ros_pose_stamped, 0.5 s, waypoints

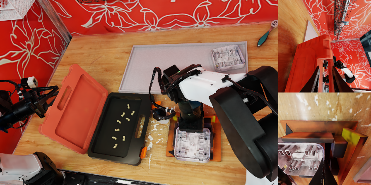R 224 -132 41, -2 -1 -100, 100 0 -2, 2. L 250 309 195, 70 -70 -13, -1 -19 98, 32. Camera -92 -191 705, 53 32 -79, 19 -95 -26
right_pose: {position: {x: 0.2239, y: -0.1320, z: 0.0410}, orientation: {x: -0.706, y: -0.708, z: 0.009, w: 0.003}}
right_gripper: {position: 0.0019}
left_pose: {position: {x: 0.2503, y: 0.3095, z: 0.1947}, orientation: {x: 0.714, y: 0.234, z: 0.294, w: 0.590}}
left_gripper: {position: 0.0318}

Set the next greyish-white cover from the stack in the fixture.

right_pose: {position: {x: 0.2383, y: -0.1325, z: 0.0398}, orientation: {x: -0.703, y: -0.711, z: 0.002, w: -0.005}}
right_gripper: {position: 0.0000}
left_pose: {position: {x: 0.2503, y: 0.3095, z: 0.1946}, orientation: {x: 0.714, y: 0.235, z: 0.294, w: 0.590}}
left_gripper: {position: 0.0323}
